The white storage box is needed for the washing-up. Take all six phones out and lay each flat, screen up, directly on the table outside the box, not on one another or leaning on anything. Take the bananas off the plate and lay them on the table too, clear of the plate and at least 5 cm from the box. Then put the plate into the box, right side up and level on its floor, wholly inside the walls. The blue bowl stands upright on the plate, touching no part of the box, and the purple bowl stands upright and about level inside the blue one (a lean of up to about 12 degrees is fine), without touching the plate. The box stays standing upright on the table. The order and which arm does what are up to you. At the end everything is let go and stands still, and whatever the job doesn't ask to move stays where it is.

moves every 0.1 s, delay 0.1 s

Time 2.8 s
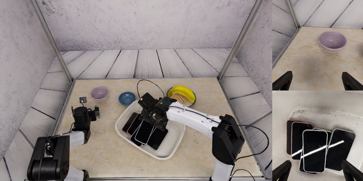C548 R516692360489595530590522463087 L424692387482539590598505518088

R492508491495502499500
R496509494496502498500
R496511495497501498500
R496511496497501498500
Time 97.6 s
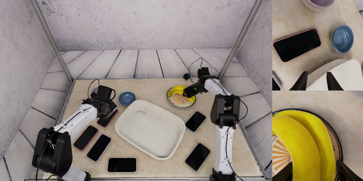C548 R585712430474588540585501552064 L460691380508585551571459558033

R500500499500500500490
R500500499500500500490
R500500499500500500490
R500500499500500500490
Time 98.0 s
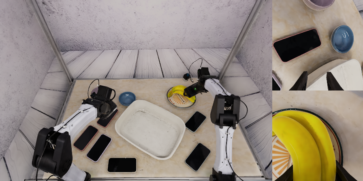C548 R585712430474588540585501552052 L460691380508585551571459558033

R500500499500500500490
R500500499500500500490
R500500499499500500490
R500500500499500500495
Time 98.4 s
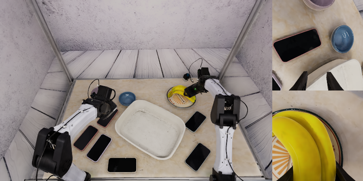C548 R585712430474588540585501552050 L460691380508586551571459558033

R500500500499500500495
R501489501500500500495
R501479503501500500505
R507467504502502500500
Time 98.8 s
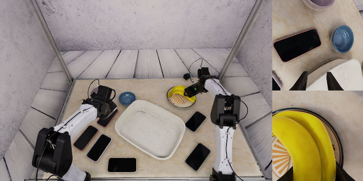C548 R585711430474588539585501552050 L460691380508586551571459558033

R514460504503504500500
R525463502502511501500
R533466500502516501500
R541469499503522501500
